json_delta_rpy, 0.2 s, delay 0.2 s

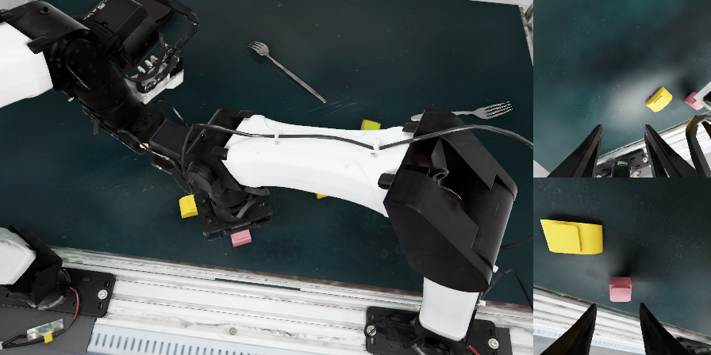R 126 17 56, 0 -1 -100, 42 -91 1, 52. L 230 175 134, 16 -9 -98, -49 -87 0, 54. Camera -106 -56 700, 45 5 -89, 12 -99 1

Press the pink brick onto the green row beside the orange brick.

{"right": {"position": {"x": -0.8, "y": -2.2, "z": -16.5}, "rotation": {"roll": -0.4, "pitch": 0.1, "yaw": -0.1}}, "left": {"grip": 0.57}}
